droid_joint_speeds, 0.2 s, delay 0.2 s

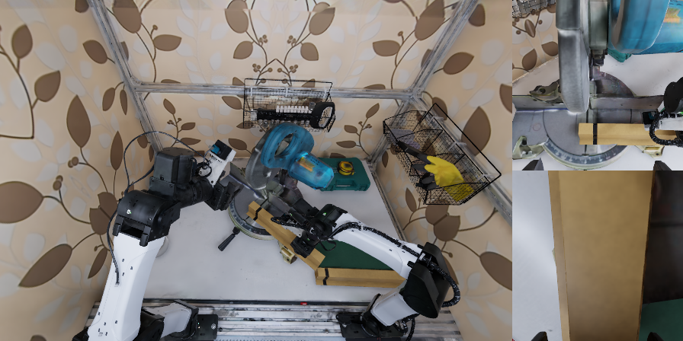R joints 43 92 72 -63 0 -4, 228 -92 116, 10 9 -99, 73 -68 1, 62. L joints -19 76 114 -72 20 12, 267 151 447, 63 -58 -52, -68 -73 1, 67. Camera -92 96 909, 65 -2 -76, -1 -100 2

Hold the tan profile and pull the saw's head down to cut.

[-0.10, -0.90, -0.92, 0.69, -0.12, -0.06, 0.35, 0.00, 0.00, 0.00, 0.00, 0.00, 0.00, 0.28]
